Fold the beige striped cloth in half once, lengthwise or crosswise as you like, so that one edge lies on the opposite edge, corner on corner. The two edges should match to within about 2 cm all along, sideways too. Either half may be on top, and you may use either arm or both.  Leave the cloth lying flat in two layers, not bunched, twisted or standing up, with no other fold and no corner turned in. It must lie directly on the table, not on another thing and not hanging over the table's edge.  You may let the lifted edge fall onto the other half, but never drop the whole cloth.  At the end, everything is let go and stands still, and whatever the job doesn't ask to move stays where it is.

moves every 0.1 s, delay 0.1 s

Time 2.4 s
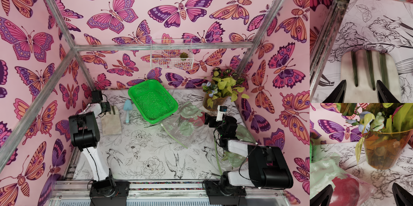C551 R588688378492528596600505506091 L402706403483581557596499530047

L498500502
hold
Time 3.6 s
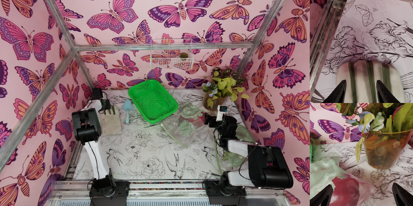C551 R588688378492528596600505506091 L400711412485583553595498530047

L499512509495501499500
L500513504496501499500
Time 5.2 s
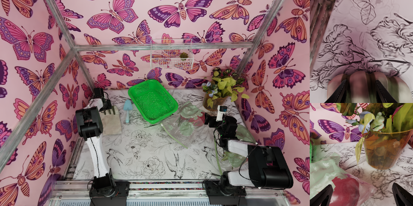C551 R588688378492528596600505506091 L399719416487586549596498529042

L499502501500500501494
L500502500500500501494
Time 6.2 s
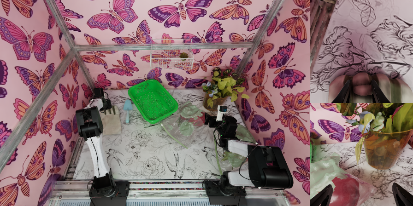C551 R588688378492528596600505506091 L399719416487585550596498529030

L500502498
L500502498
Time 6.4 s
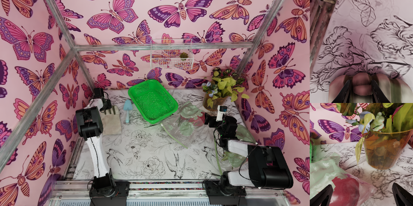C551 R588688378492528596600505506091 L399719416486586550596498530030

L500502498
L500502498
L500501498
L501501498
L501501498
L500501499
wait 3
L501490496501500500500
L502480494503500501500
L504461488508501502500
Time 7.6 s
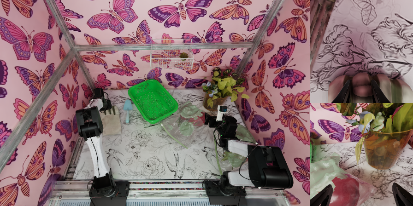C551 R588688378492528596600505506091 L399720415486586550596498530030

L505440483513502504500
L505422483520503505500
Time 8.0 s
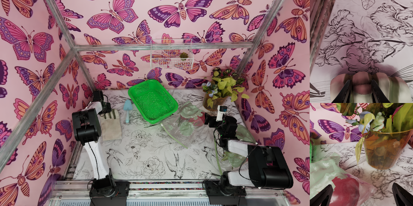C551 R588688378492528596600505506091 L402713405486585551596498529030

L503422499528506507500
L508422484529508507500
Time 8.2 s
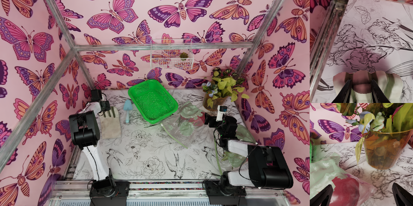C551 R588688378492528596600505506091 L402705404485580558596498528030

L509416479531508507500
L504425494528506506500
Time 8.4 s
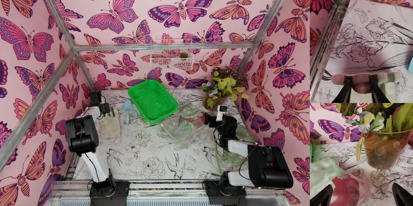C551 R588688378492528596600505506091 L404700398485576563597498525030

L506428491528507506500
L508441486527506506500
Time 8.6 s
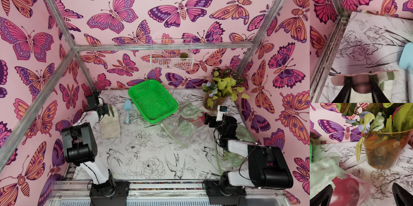C551 R588688378492528596600505506091 L405690394485567573597497523030

L512451472526506506500
L511450476526506506500
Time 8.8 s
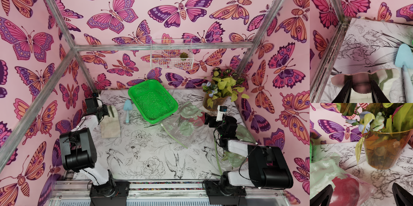C551 R588688378492528596600505506091 L406690388485564576598497521030

L510455479528505506500
L510463479530504506500
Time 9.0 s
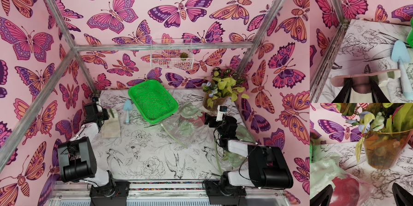C551 R588688378492528596600505506091 L409687381486557581598497520030

L510471479528503506500
L509478482524503506500
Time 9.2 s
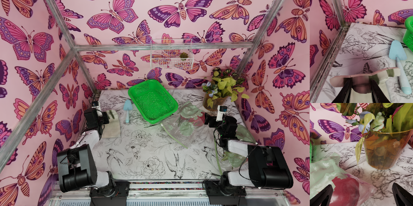C551 R588688378492528596600505506091 L411691374486552584598496519030

L508479486522503505500
L507480487520503505500
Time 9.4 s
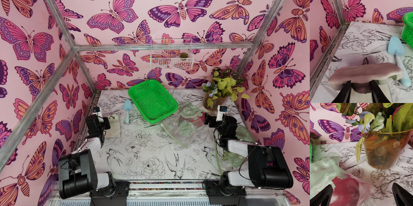C551 R588688378492528596600505506091 L412693370485548587598497519030

L506488489516503504500
L506493491513503503500
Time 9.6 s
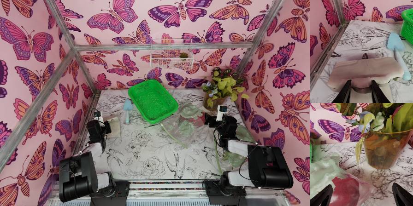C551 R588688378492528596600505506091 L413696366485546587598497519030

L505497493510503503500
L505505494501503501500
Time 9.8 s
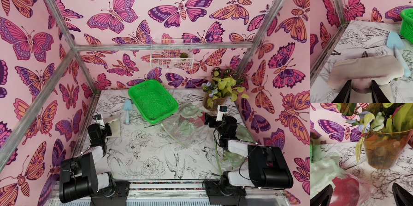C551 R588688378492528596600505506091 L413698364485543589598497518030

L505511495494503500500
L505513496491502499500
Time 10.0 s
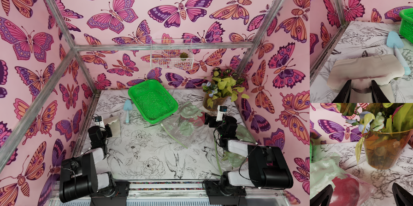C551 R588688378492528596600505506091 L414699363485542589598497518030

L506517491488502498500
L506520486487502497500
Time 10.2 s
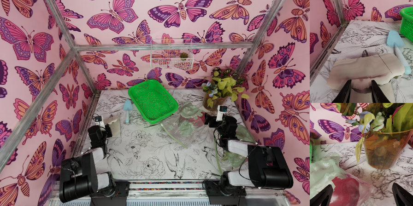C551 R588688378492528596600505506091 L413699363485544588598497518030

L507522483486502497500
L507522483486502497500
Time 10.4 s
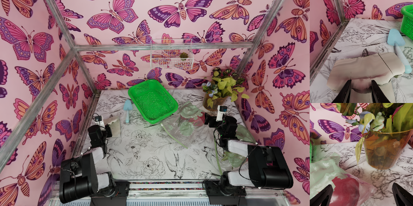C551 R588688378492528596600505506091 L414699363485546588598498518030

L508523484486502497500
L506516488490502498500
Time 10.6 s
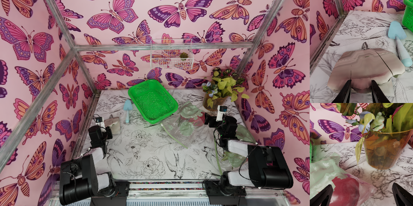C551 R588688378492528596600505506091 L414704360486554583598497518030

L504504494496502500500
L503500496498502501500
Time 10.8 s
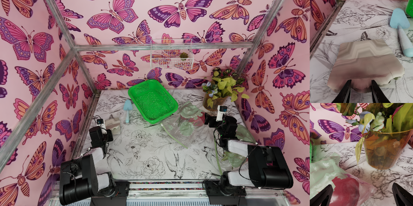C551 R588688378492528596600505506091 L415707358487559579598496519030

L504500496498502501500
L504500496
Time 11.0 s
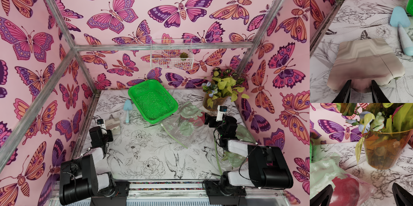C551 R588688378492528596600505506091 L415708357487560579598497518030

L504500496
L503499496
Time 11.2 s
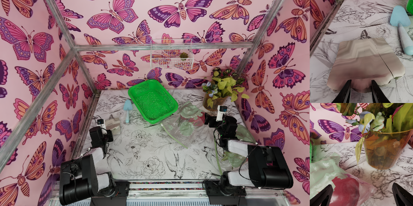C551 R588688378492528596600505506091 L415708357487560579598497518030

L503499496
L503499496
L503499497
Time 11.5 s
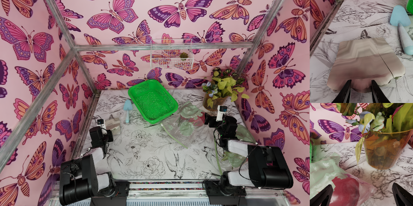C551 R588688378492528596600505506091 L415708357487560579598497518030

L503499497
L503499497
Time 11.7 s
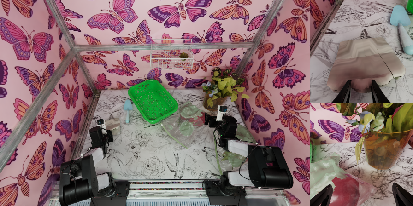C551 R588688378492528596600505506091 L415708357487561578598497518030

L503500498
L502500499
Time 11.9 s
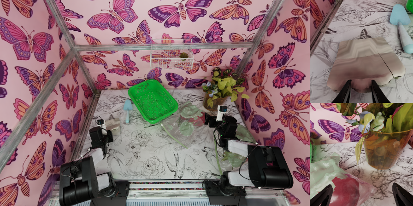C551 R588688378492528596600505506091 L416708356487561578598498518030

hold
hold
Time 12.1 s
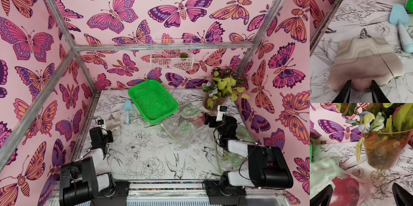C551 R588688378492528596600505506091 L416708356487561578598498517030

hold
L501500501500500499514
L501499501500500499507
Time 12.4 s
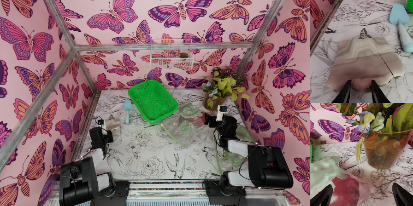C551 R588688378492528596600505506091 L416708356488562578598498517035

L500498502
L498493506
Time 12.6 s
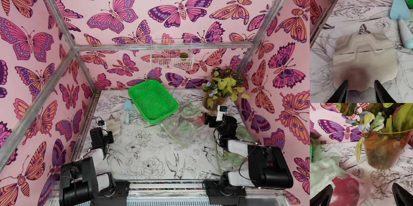C551 R588688378492528596600505506091 L416710355488564576598498517038

L498492507504500501500
L498492507504500501500
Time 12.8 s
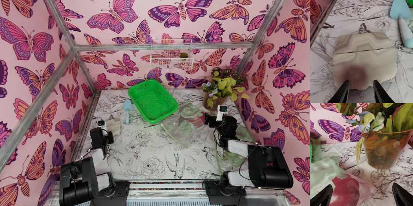C551 R588688378492528596600505506091 L416710355488564576598498517038

L498492507504500501500
L500491498498500500500
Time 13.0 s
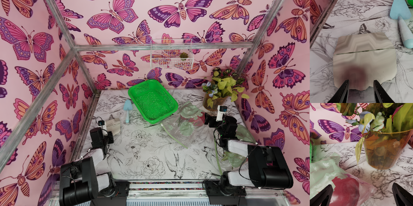C551 R588688378492528596600505506091 L416709355488563577598498517038

L501491488492500498500
L502483482487500497514
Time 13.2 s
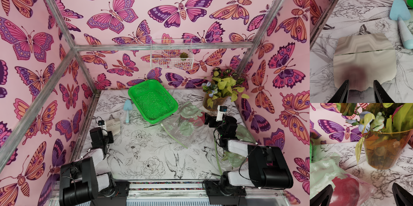C551 R588688378492528596600505506091 L417708354488564576598498517038

L503479478482500497514
L505476476478500496526
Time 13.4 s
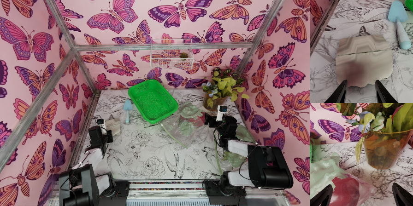C551 R588688378492528596600505506091 L417702354489566574598497517051

L505475474475500496519
L504488475479500497510
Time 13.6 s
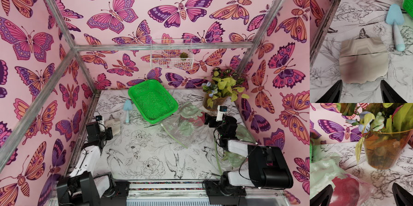C551 R588688378492528596600505506091 L417697354490570570598497517064

L504501476484500498500
L504513477487500499500
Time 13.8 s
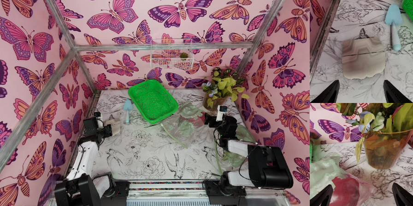C551 R588688378492528596600505506091 L417693353491575566598496518069

L503511483491500500500
L501505489494500501500
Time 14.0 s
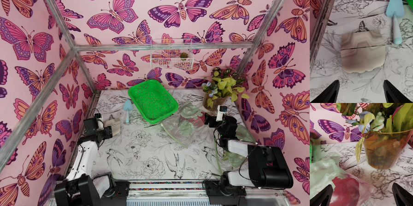C551 R588688378492528596600505506091 L417695350492579561598496518069

L500503492496500501500
L499501494
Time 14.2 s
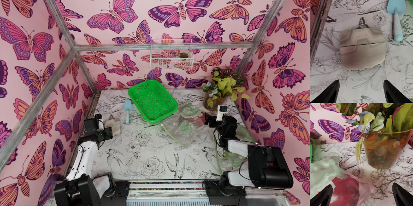C551 R588688378492528596600505506091 L418696348492581559598497518069

L499499497
L499498500
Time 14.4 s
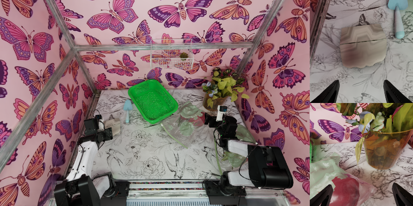C551 R588688378492528596600505506091 L418696348492581558598497518069

L499498501
L499498502
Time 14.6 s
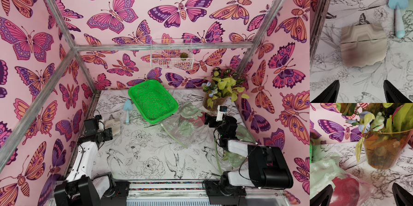C551 R588688378492528596600505506091 L418696347492581558598498518069

L500498502
L500498502
L500498502
L500498502
L500498502
L500498502
hold
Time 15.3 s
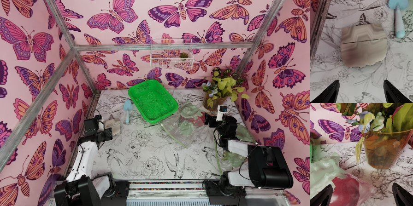C551 R588688378492528596600505506091 L417696348491581558598498518069

hold
hold
